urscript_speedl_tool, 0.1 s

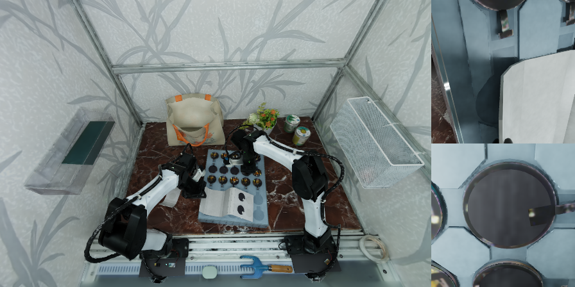R 130 808 435, 1 100 -2, 9 2 100, 44. L -79 794 299, 49 87 -8, 86 -49 -13, 1. Camera 881, -3 80 60, 100 3 0

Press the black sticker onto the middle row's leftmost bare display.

speedl(in_tool([0.006, 0.003, -0.005, -0.02, -0.02, 0.00]), a=5) # right
rq_move(147) # right
speedl(in_tool([0.000, 0.000, 0.000, 0.00, 0.00, 0.00]), a=5) # left
rq_move(255) # left
